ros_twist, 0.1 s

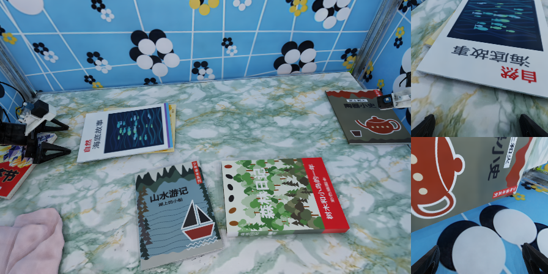R 491 -586 75, 53 -28 -80, 83 2 55, 93. L 510 387 15, 28 -77 -58, -95 -31 -4, 93. Camera 21 3 542, 65 -2 -76, -7 -100 -3

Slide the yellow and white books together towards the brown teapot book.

right_twist: {linear: {x: 0.001, y: 0.003, z: -0.013}, angular: {x: -0.02, y: 0.01, z: 0.05}}
right_gripper: {position: 0.093}
left_twist: {linear: {x: 0.000, y: 0.000, z: 0.000}, angular: {x: 0.00, y: 0.00, z: 0.00}}
left_gripper: {position: 0.093}
